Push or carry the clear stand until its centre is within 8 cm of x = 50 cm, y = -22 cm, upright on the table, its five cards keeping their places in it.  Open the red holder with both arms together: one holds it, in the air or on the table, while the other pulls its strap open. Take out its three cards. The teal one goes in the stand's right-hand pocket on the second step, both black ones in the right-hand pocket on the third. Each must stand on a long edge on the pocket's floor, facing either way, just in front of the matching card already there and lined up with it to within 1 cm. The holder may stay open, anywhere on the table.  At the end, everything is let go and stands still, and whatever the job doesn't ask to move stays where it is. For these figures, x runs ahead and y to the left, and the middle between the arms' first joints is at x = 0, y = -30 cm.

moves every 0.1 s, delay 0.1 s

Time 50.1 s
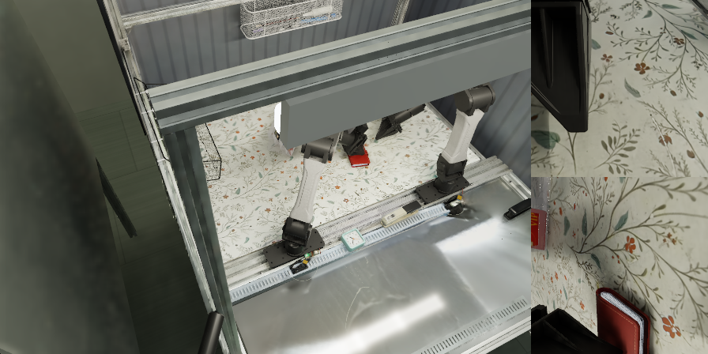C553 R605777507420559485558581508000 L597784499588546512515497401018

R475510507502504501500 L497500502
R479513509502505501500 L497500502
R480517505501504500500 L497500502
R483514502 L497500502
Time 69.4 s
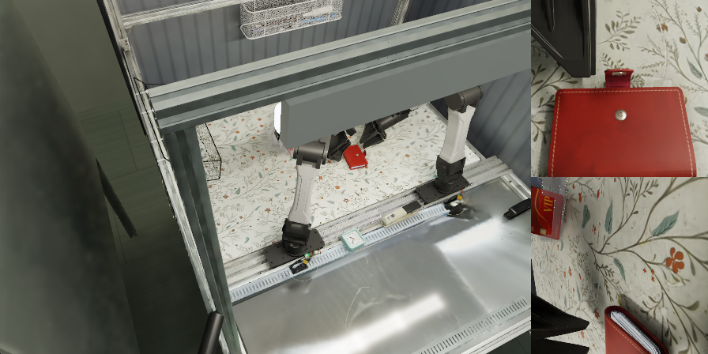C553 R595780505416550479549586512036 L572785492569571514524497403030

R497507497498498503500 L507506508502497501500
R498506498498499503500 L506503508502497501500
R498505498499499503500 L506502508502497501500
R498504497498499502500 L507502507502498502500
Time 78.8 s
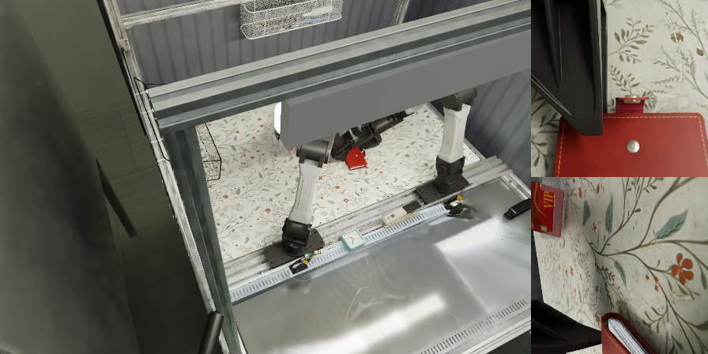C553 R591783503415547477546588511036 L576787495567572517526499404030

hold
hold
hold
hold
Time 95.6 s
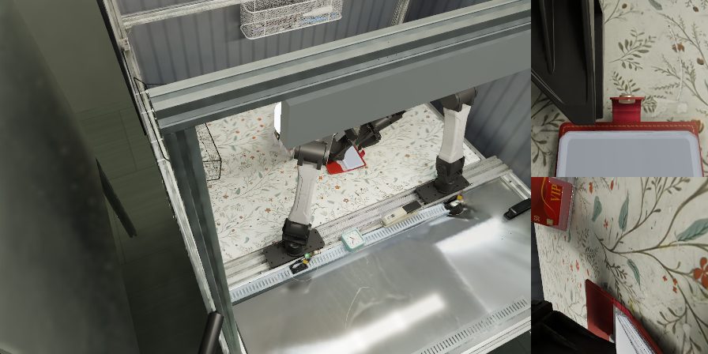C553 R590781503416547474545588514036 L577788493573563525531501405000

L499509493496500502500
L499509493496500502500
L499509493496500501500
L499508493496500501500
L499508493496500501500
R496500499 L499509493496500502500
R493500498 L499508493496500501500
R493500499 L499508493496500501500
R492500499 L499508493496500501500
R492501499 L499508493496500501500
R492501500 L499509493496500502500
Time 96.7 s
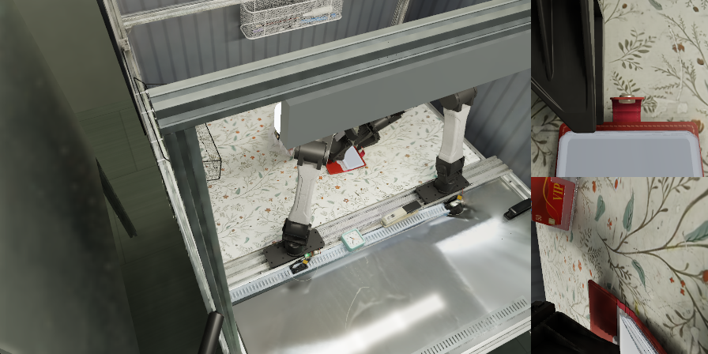C553 R588780503416547473545588514036 L577788493573563525531501405000

R492502499 L499508493496500501500
R493502500 L499508493496500501500
R493503500 L499508493496500502500
R495503500 L499508493496500502500
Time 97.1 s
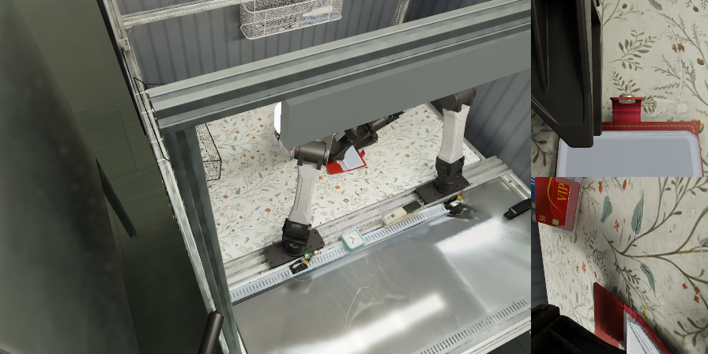C553 R587780502416547473544588514036 L577788493573563525531501405000

R497504500 L499509493496500501500
R498504501 L499508493496500501500
R499504500 L499508493496500501500
R499504500 L499508493496500501500
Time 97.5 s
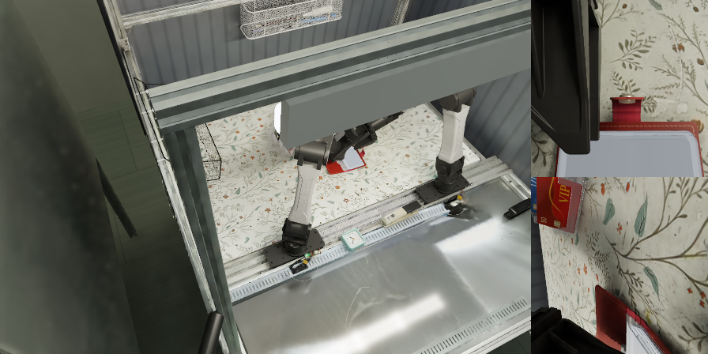C553 R586780502416547473544589514036 L577788493573563525531501405000

R499504500 L499508493496500502500
R500504499 L499508493496500502500
R500503499 L499508493496500502500
R501503499 L499508493496500501500
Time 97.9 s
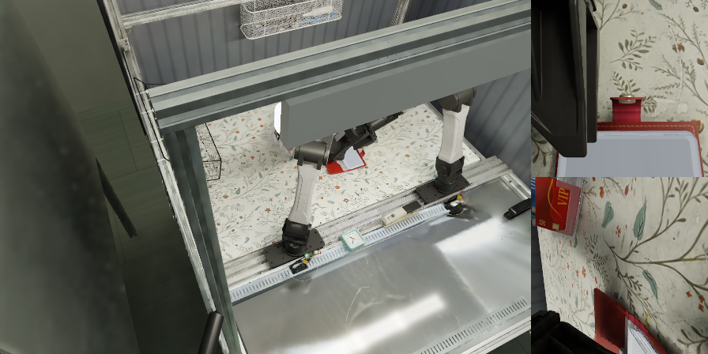C553 R585780503416547474545588514036 L577788493573563525531501405000

R501502499 L499508493496500501500
R501502499 L499508493496500502500
R501502499 L499509493496500502500
R501502499 L499508493496500502500
R501501499 L499508493496500502500
L499508493496500502500
L499509493496500502500
L499508493496500502500
R503497500 L499504495496500502500
R505494501 L498499497496500502500
R510493502 L498493498496500502500
R512493504 L498489498496500502500
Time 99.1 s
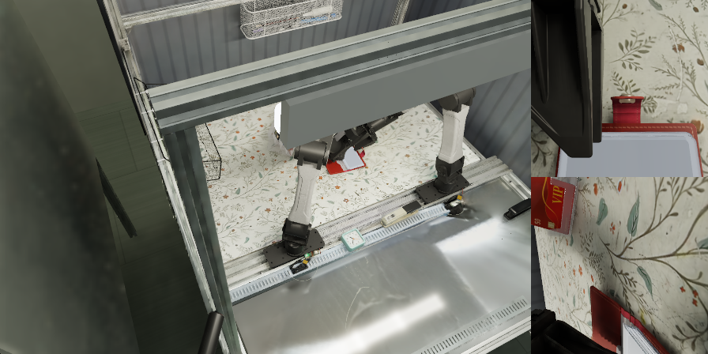C553 R586781502416548474546588513036 L577788493573564525531501405000

R512491506 L498486499
R508490507502500502500 L498486500
R507489507503499503500 L499484504500500502500
R506488507503499504500 L501482508500500504500
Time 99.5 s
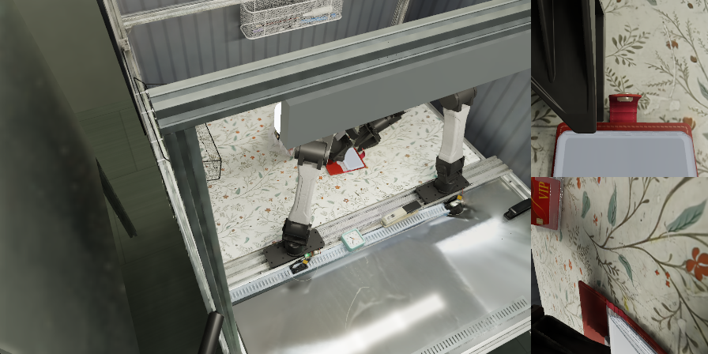C553 R590782502418550473549586511036 L577788492572566521531496405000

R507487509504499504500 L502480511501500505500
R507487510504499505500 L503479514502500506500
R505486509504499505500 L502480514502500505500
R501485509504499505500 L500483512503500504500
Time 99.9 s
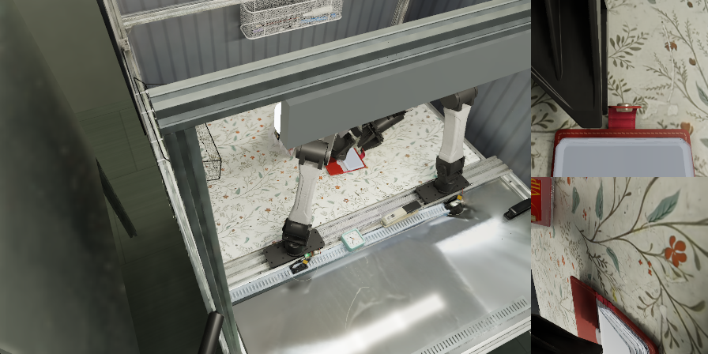C553 R593783502418551473550586510036 L578787492569570519531495405000

R498484509504499506500 L498485510503500502500
R496484509504499506500 L497486509504500501500
R496484510504499506500 L498484510504500500500
R496484510504499506500 L499483512505500499500
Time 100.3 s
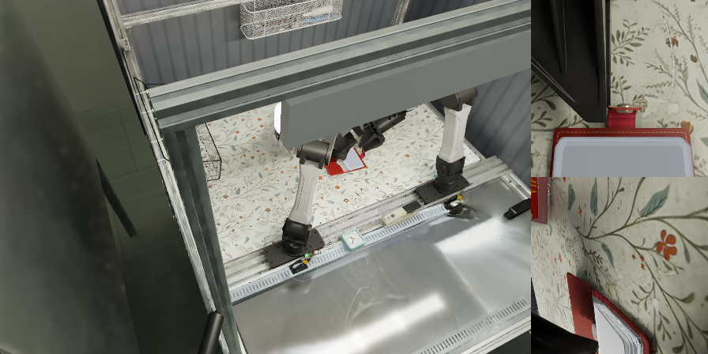C553 R594783502419551472550586511036 L578787492566573517531494405000

R496485509504500506500 L500483513506500499500
R498489505503500504500 L500484513506500499500
R499493502 L500487509505500499500
R499498501 L500490506503500499500
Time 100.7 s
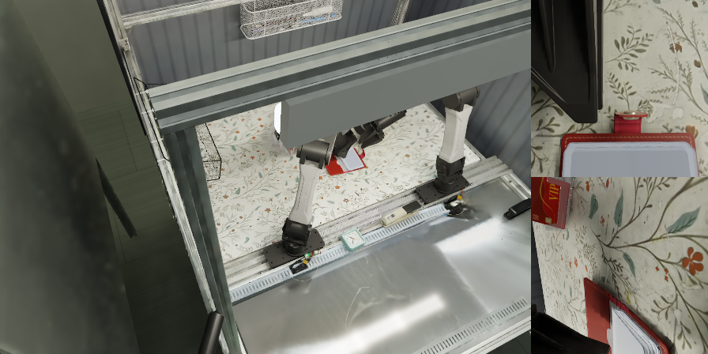C553 R593779504416548474546588513036 L578785494566573518530497405000

L500492503
L500492503
L500493502
L499494501
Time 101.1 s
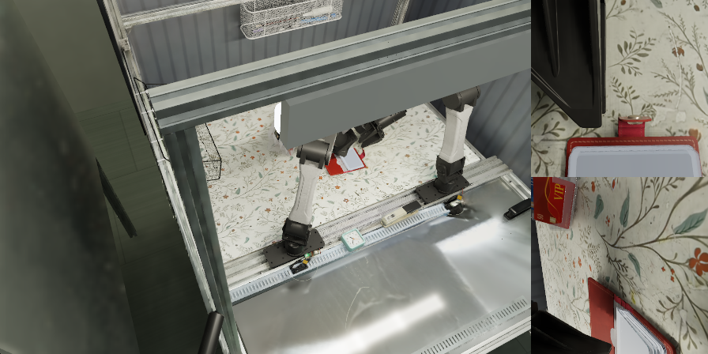C553 R593779504416548474546588514036 L578784494566572519530497405000

L499495501
L499497501
hold
hold
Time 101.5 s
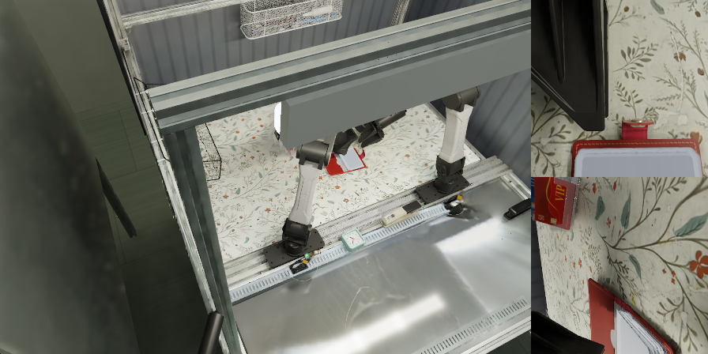C553 R593779504416548474545588514036 L578782495567572520530499405000

L501501499
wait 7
L500506498
L500509498500499500500
L500512498
L500514498
L498517496
L498519496
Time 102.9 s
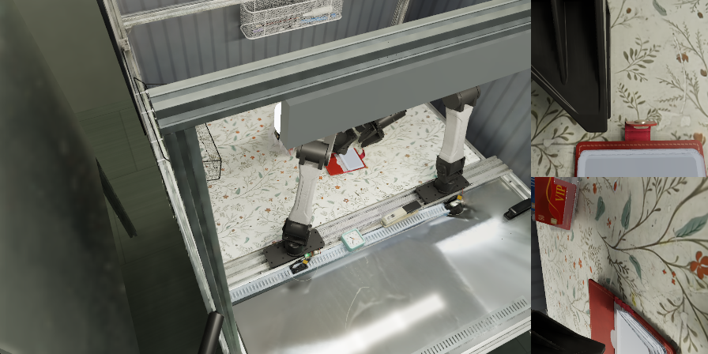C553 R593779504416548474545588514036 L578783496567571521530500405000

L498521495
L498519496
L498518496
L498517495497499501500
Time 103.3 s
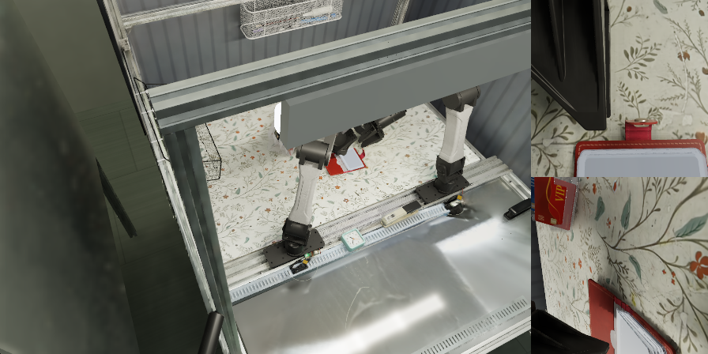C553 R593779504416548474545588514036 L578784496567571522530501405000

L498517494497499501500
L498518494497499501500
L498516494497499501500
L498511497
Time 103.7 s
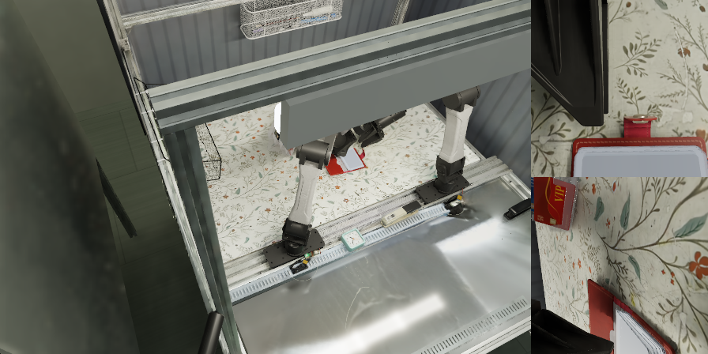C553 R593779504416548474546588514036 L578787494567571521531499405000

L499504500
L499502500
L499502499
L499502499
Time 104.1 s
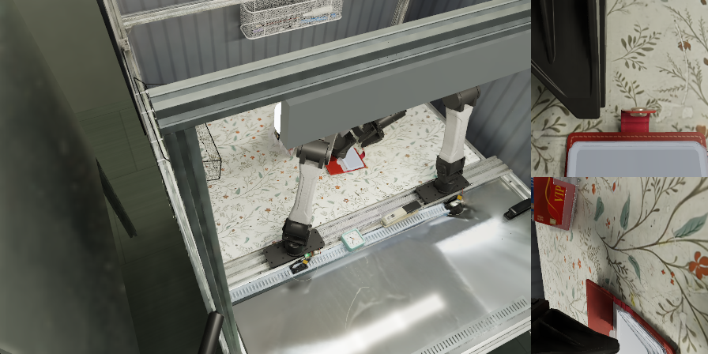C553 R593779504416548474546588514036 L578787495567571521531499405000

L499502499
L499502499
L499502499
L499502499
L499502499
L499502499
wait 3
L499503499
L498504499
L498506498
L497507498
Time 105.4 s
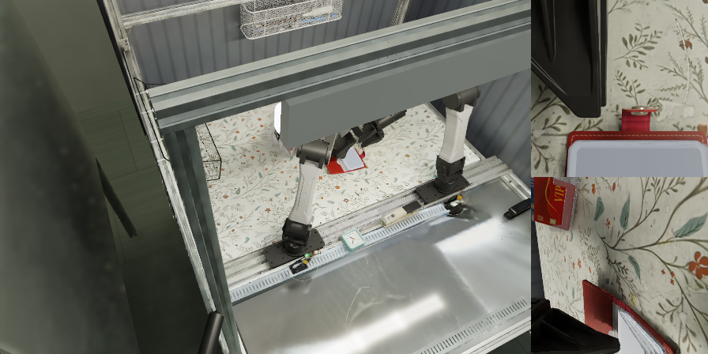C553 R593779504416548474546588514036 L578788495567571522531499405000

L497507498
L498507498
L498506498
L498506498
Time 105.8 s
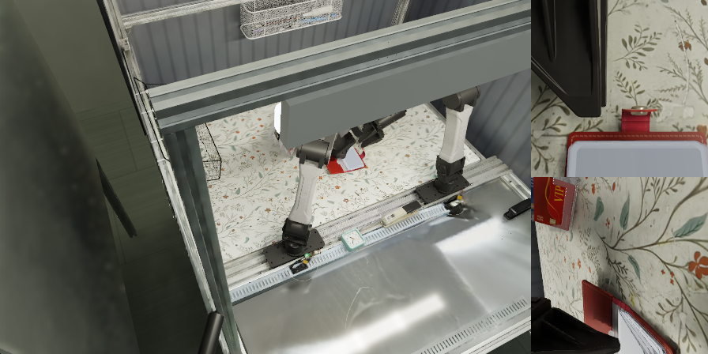C553 R593779504416548474546588514036 L578788495568570522531499405000

L498506498
L498506498
L498506498
L498506498
L498506498
L498506498
L498506498
L498506498
L498506498
L498506498
L498506498
R498503498502500493494 L498506498
R495506496504499486494 L498506498
R496505497504500487500 L498506498
R494502499506499486496 L498506498
R494499504508500486493 L498506498
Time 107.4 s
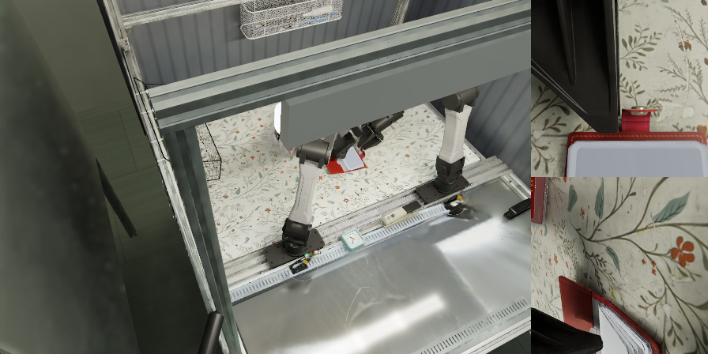C553 R593783501424558473557581515024 L578788495568570522531499405000

R493497506509500486500 L498506498
R491495505508500489500 L498506498
R491495505507501493500 L498506498
R492494506506501496500 L498506498
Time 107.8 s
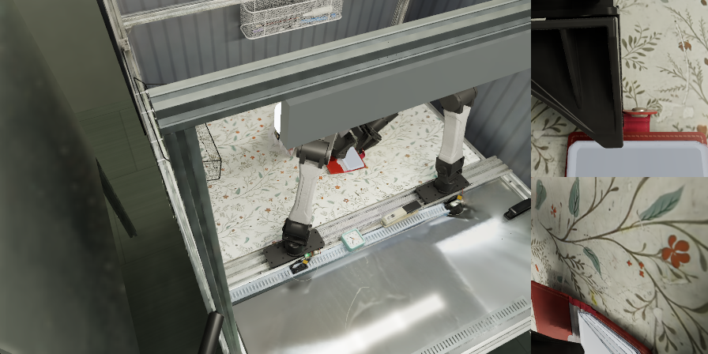C553 R591785501432568474566573519024 L578788495568570522531499405000

R493492507505501498500 L498506498
R494490507505501500500 L498506498
R494489507505500501500 L498506498
R495489507505500502500 L498506498
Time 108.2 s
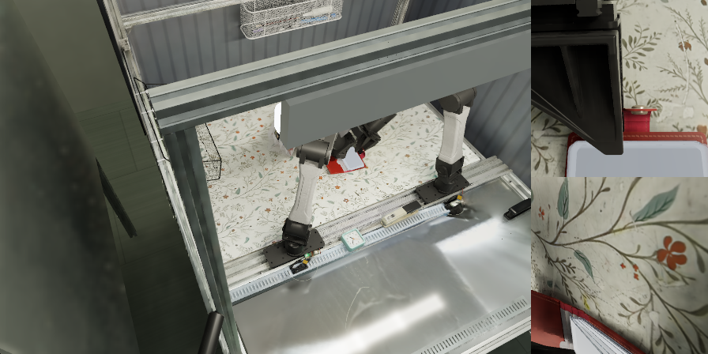C553 R591786501434571476569570519024 L578788495568570522531499405000

R495489507505500502500 L498506498
R495489507504500502500 L498506498
R495491505503500502500 L498506498
R497495502 L498506498
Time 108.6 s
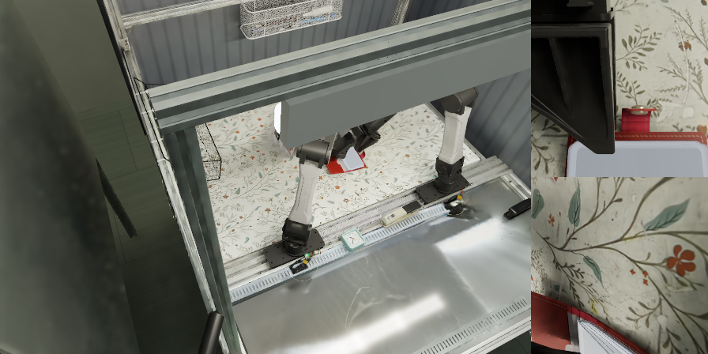C553 R590784502434572478569569521024 L578788495568570522531499405000

L498506498
R501501498 L498506498
R501501499 L498506498
R501501499 L498506498
R501501499 L498506498
R501501499 L498506498
R501501499 L498506497
R501501499 L498506498
R501501499 L498506498
R501501499 L498506498
R498502498 L498506497
R495502497 L498506498
R493502496 L498506498
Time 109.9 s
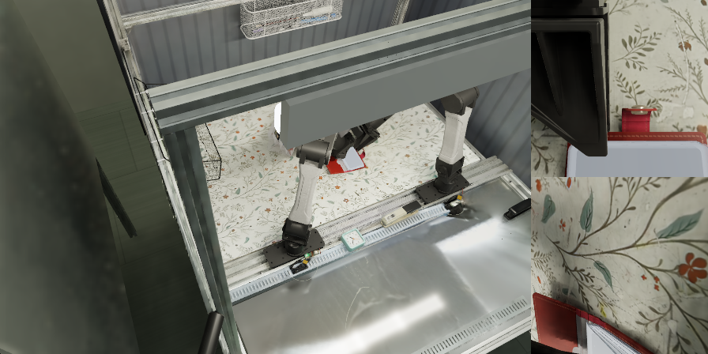C553 R589783503433572479568570522024 L578788495568570522531499405000

R492502496 L498506498
R493501498 L498506498
R494500500 L498506498
R495498502 L498506498
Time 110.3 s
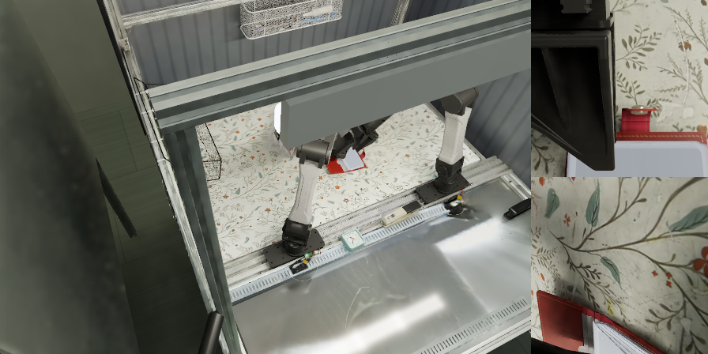C553 R588783501434572478568570521024 L578788495568570522531499405000

R495496502 L498506498
R495496502 L498506498
R495496502 L498506498
R495496502 L498506498
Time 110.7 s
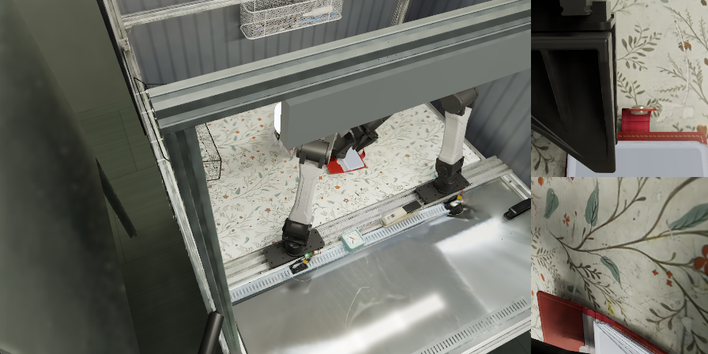C553 R588783501434572478569570520024 L578788495568570522531499405000

R495496502 L498506497
R495496502 L498506498
R495496502 L498506498
R495496502 L498506498
R496496502 L498506498
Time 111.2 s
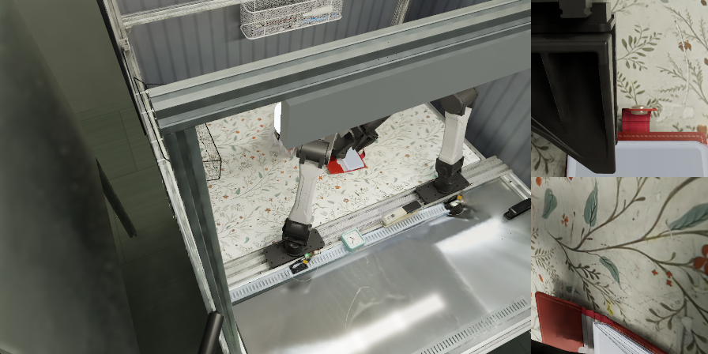C553 R587783501435573478570569520024 L578788495568570522531499405000

R496496502 L498506498
R496496502 L498506498
R496496503 L498506498
R496497502 L498506498
R496497502 L498506498
R496497502 L498506498
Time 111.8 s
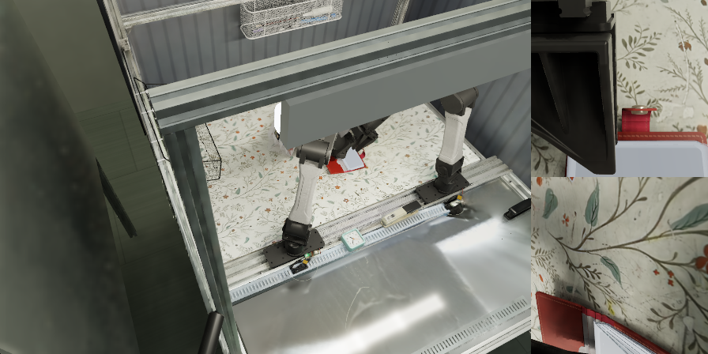C553 R587783501435573478570568521024 L578788495568570522531499405000

R496497502 L498506497
R497498503 L498506498
R497498502 L498506498
R497498502 L498506498
R497498502 L498506498
R497498502 L498506498
R497498502 L498506498
R497498502 L498506497
R497498502 L498506498
R498498502 L498506498
L498506498
R507505496498500496500 L498506498
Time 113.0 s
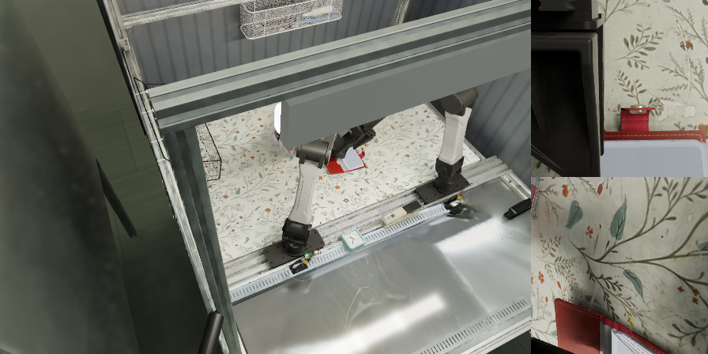C553 R584780503430569480565572524024 L578788495568570522532499405000

R515511492495501492500 L498506498
R516513491494501491500 L498506498
R515512492495501492500 L498506498
R513512492496501493500 L498506498
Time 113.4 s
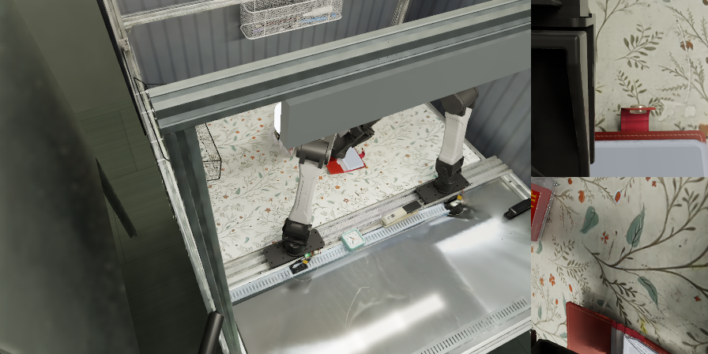C553 R583779502430569479564573524024 L578788495568570522532499405000

R510511494497501494500 L498506498
R508509496498501496500 L498506498
R505506499 L498506498
R502503500 L498506498
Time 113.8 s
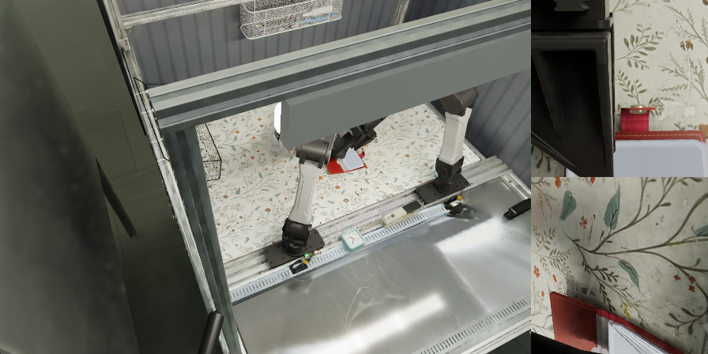C553 R586781501433571478568570522024 L578788495568570522532499405000

R500502501 L498506498
L498506498
L498506498
R503500502 L498506498
R505500503 L498506498
R506500503 L498506498
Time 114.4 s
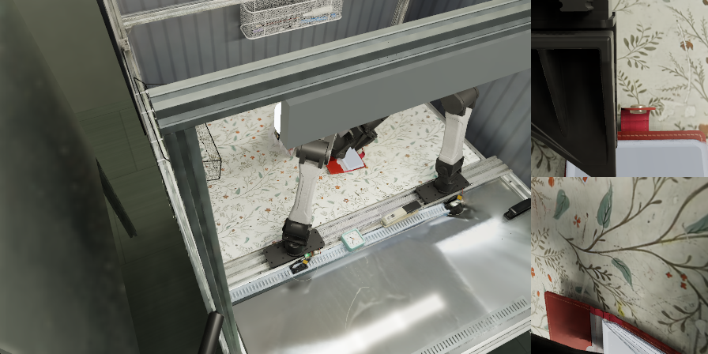C553 R587782501434572479568570521024 L578788495568570522532499405000

R507501502 L498506498
R507501500 L498506498
R505503499 L498506498
R503504498 L498506498
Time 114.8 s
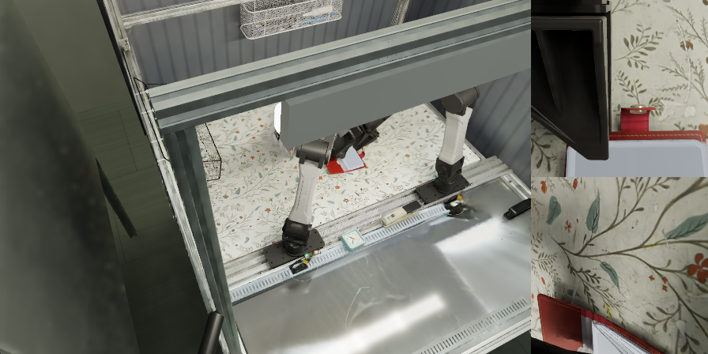C553 R589782503433572480569570522024 L578788495568570522532499405000

R501503497 L498506498
R500502497 L498506498
R499501498 L498506498
R498500499 L498505498
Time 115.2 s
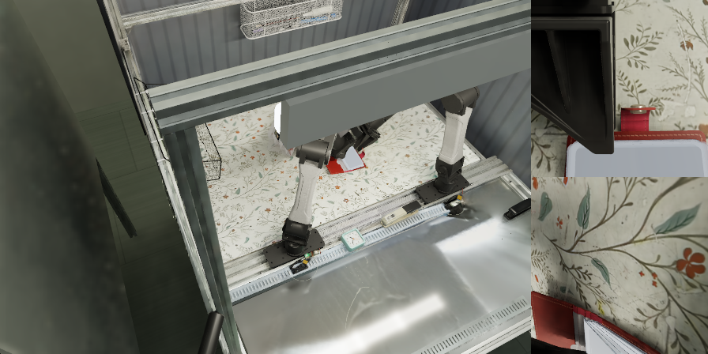C553 R590783502434572479569569522024 L578788495568570522532499405000

R498499499 L498506498
R498499500 L498506498
R498499499 L498506498
R498499499 L498506498
R498498500 L498506498
R499499500 L498506498
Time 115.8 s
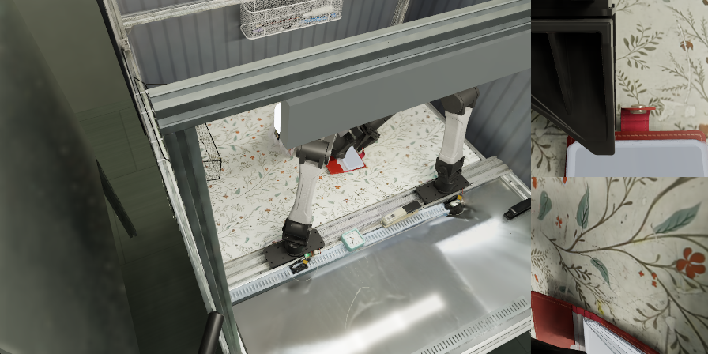C553 R589784502434572479569570521024 L578788495568570522532499405000

L498505498
L498506498
L498506498
L498506498
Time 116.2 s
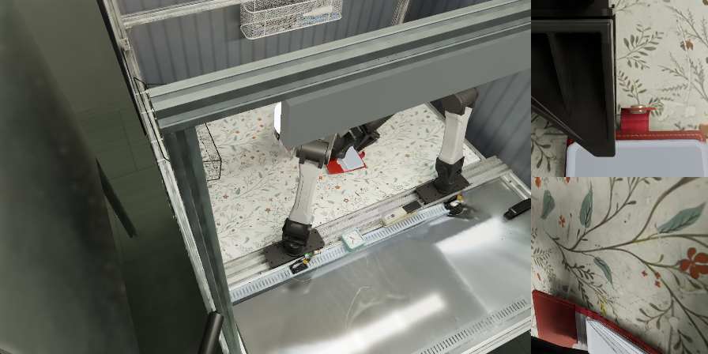C553 R589783502433571478568570521024 L578788495568570522532499405000

L498506498
R499500501502499493500 L498506498
R499501501505499487500 L498506498
R499501502507499481500 L498506498
R499501502508499478500 L498506498
R501502502508500476500 L498506498
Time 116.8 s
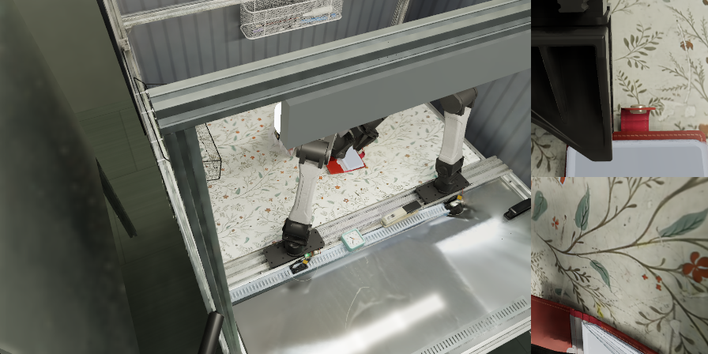C553 R588783502440578480573563526024 L578788495568570522532499405000

R504504503508502474500 L498505498
R507504502505503479500 L498506498
R508503502503503485500 L498506498
R509502501501503490500 L498506498
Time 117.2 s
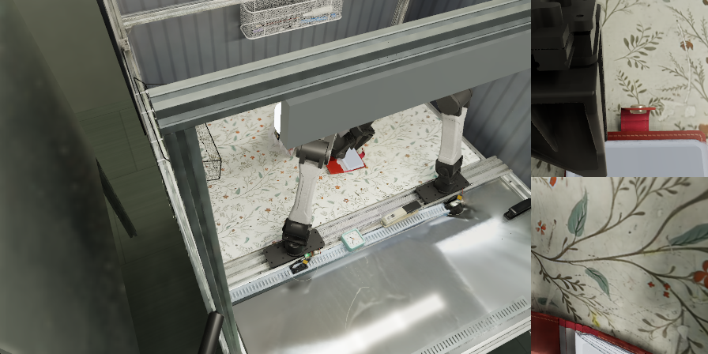C553 R587784502455588485582547531024 L578788495568570522532499405000

R506501501501503494500 L498506498
R502499503501503496500 L498506498
R500498503502502497500 L498505498
R500498503501502498500 L498506498
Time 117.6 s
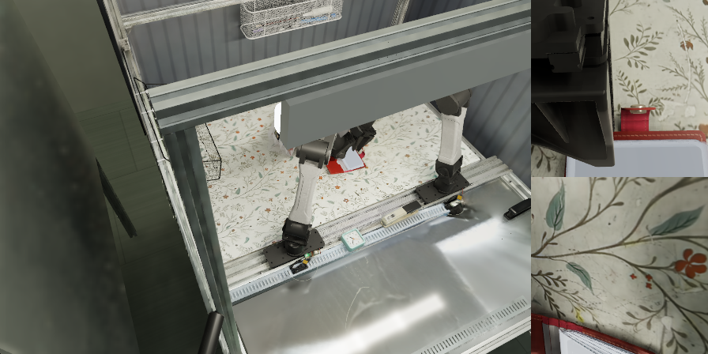C553 R589785502460591485586542530024 L578788495568570522532499405000

R499498502 L498506498
R499498501 L498506498
L498506498
L498505498
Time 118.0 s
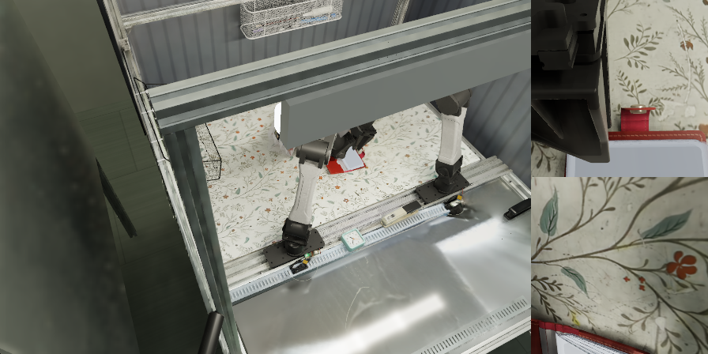C553 R589784503461591486587541529024 L578788495568570522532499405000

L498505498
L498506498
L498506498
L498505498
R497500499 L498506498
R495500498 L498506498
R493500498 L498506497
R492501498 L498506498
R493501498 L498506498
R494503499 L498506498
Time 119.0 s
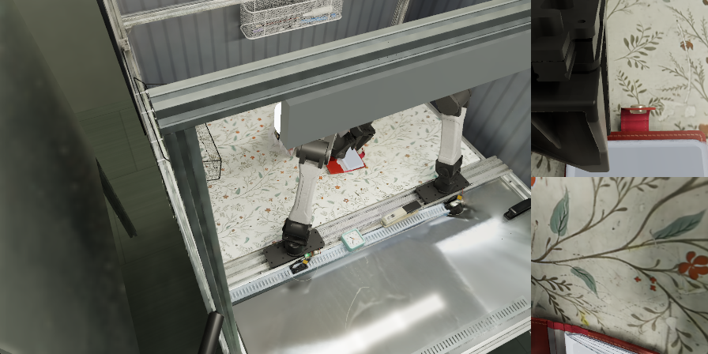C553 R588784502461591487586541529024 L578788495568570522532499405000

R495503499 L498506498
R495504499 L498505498
R496503500 L498505498
R497503500 L498505498
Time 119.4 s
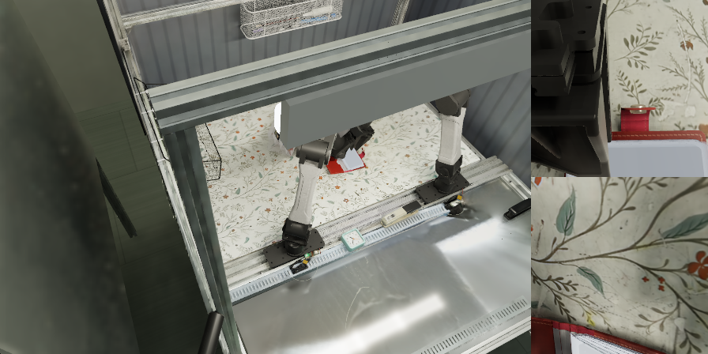C553 R587783502461591486586541529024 L578788495568570522532499405000

R497503501 L498506498
R498504501 L498506498
R498504501 L498505498
R498503500 L498505498
R499502500 L498506498
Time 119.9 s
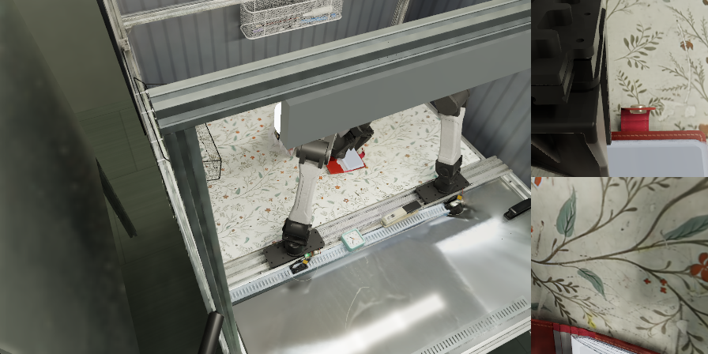C553 R586784502461591486586541529024 L578788495568570522532499405000

L498506498
L498506498
L498506498
L498505498
L498506498
L498506498
L498506498
L498506498
R498500500 L498506498
R496500499 L498506498
R495499499500500503500 L498506498
R494498499499500505500 L498505498
